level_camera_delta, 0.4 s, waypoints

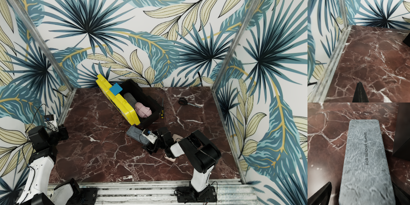R -39 904 374, -72 59 37, 48 3 88, 90. L -498 744 392, -15 48 86, 98 0 18, 0. Camera 925, 0 80 60, 100 0 0

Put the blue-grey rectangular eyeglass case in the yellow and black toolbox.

R486507516504502501501 L500500500500500500500
